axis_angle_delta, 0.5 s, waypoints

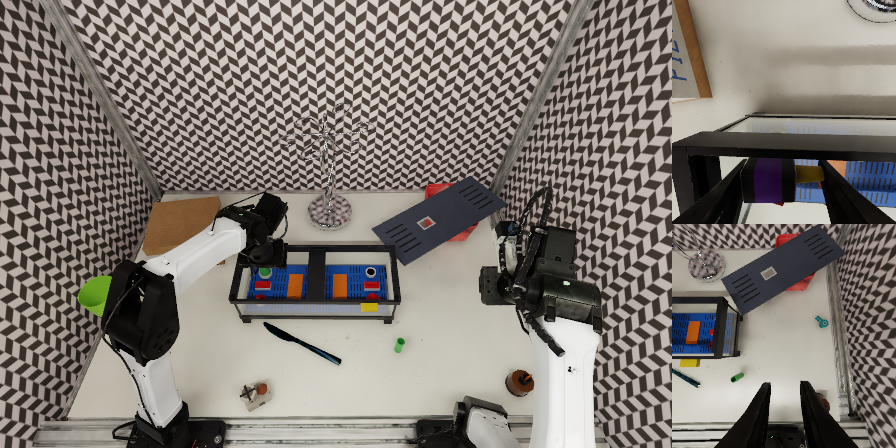R 236 -343 269, 58 0 -81, 0 -100 0, 31. L 385 146 115, 29 5 -96, 0 -100 -5, 66. Camera -119 -37 889, 63 0 -78, 0 -100 -1

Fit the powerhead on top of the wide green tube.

right position: 0.0 0.0 0.0; gripper: 3.1
left position: 0.3 0.1 -0.7; rotation: -0.87 0.33 -0.36 2.9; gripper: 5.9
